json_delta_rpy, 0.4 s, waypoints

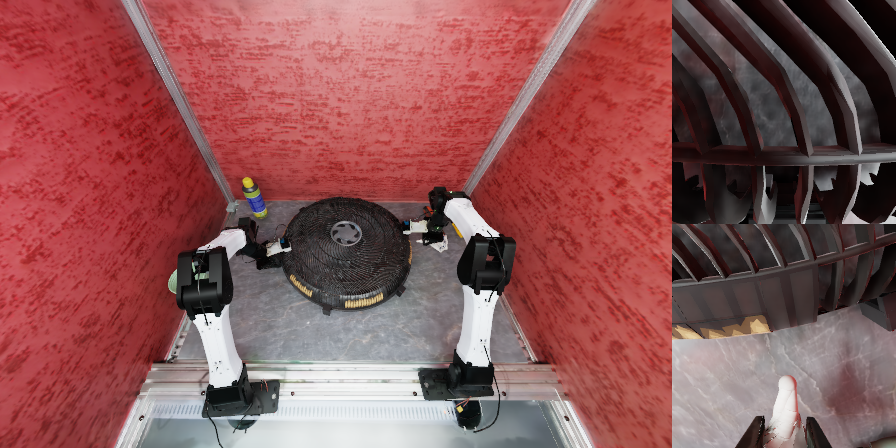R 463 -348 74, 6 0 -100, 97 -25 5, 20. L 430 251 15, 9 -49 -86, -98 -21 1, 27. Camera -25 52 797, 63 -4 -77, -6 -100 1

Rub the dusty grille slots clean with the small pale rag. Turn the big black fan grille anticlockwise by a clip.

{"right": {"position": {"x": -7.5, "y": 21.6, "z": -5.0}, "rotation": {"roll": 0.0, "pitch": -0.1, "yaw": -0.2}, "grip": 0.00}, "left": {"position": {"x": -1.0, "y": 0.1, "z": -3.8}, "rotation": {"roll": 0.4, "pitch": 0.5, "yaw": 0.0}, "grip": 0.11}}
